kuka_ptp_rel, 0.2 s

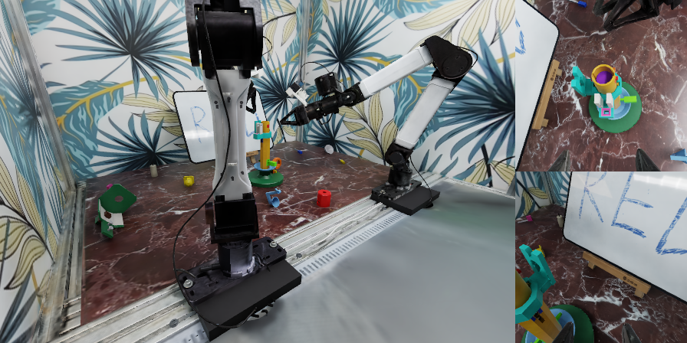R joints 22 71 39 11 -15 -5, 354 -114 212, 72 58 -37, 62 -79 -3, 34. L joints -23 86 86 -54 31 48, 313 74 276, 24 -67 -70, -97 -19 -15, 46. Camera -301 462 349, 77 -53 -36, -57 -82 0

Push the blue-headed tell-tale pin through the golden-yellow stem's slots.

R: PTP_REL {A1 -3.59, A2 6.74, A3 0.88, A4 3.80, A5 5.90, A6 2.89}
R: GRIP(34.1)
L: GRIP(45.6)
